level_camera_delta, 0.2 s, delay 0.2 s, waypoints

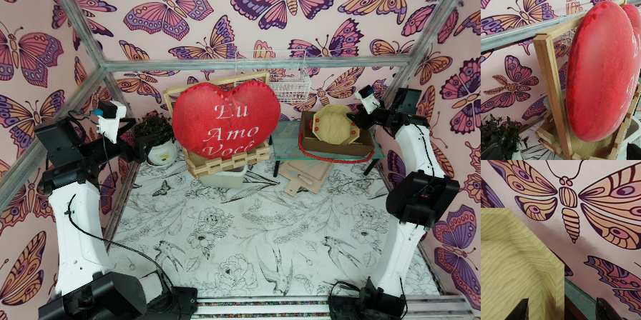R 443 538 684, -36 43 83, 80 -32 51, 44. L -270 403 439, 56 18 81, 81 9 -58, 89. Camera 800, -1 77 63, 100 1 0

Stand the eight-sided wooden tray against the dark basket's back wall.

R492510518498503499496 L501500499500500500501
